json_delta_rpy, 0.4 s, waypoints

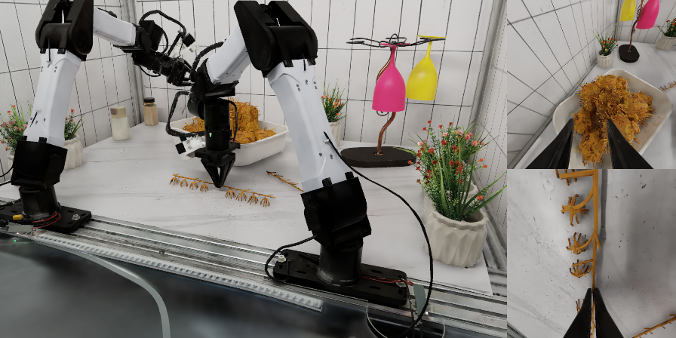R 245 13 22, -1 1 -100, 99 -15 -1, 3. L 543 211 209, 50 -74 -45, -86 -50 -12, 42. Camera -503 -342 385, 87 31 -37, 34 -94 -1

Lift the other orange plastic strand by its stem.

{"right": {"position": {"x": 1.4, "y": -1.8, "z": 44.9}, "rotation": {"roll": 5.4, "pitch": -3.8, "yaw": -0.3}, "grip": 0.00}}
